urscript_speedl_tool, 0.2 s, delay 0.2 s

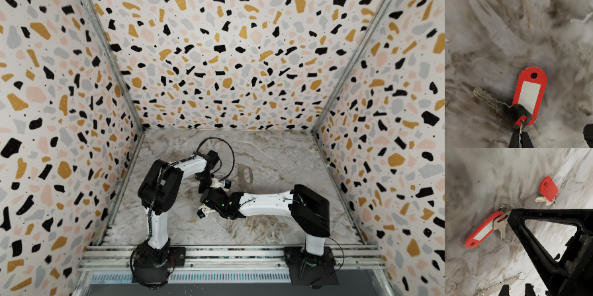R -1 799 391, -18 70 69, -55 -65 52, 12. L -42 847 417, 15 98 -14, -7 -13 -99, 3. Camera 874, 2 76 64, 100 -3 0

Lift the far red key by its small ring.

speedl(in_tool([0.000, 0.000, 0.000, 0.00, 0.00, 0.00]), a=5) # right
rq_move(221) # right
speedl(in_tool([-0.001, 0.002, 0.003, 0.02, -0.01, 0.01]), a=5) # left
rq_move(253) # left
